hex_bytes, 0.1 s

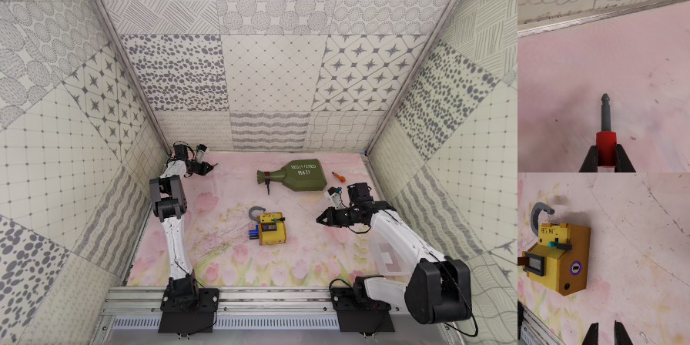R 245 756 378, -60 76 24, 80 58 17, 14. L -256 840 721, 54 65 54, 82 -27 -50, 14. Camera 882, 0 77 63, 100 0 0

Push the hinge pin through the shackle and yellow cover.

800800800800800800DCC7B38A77ED7D779673AFFF
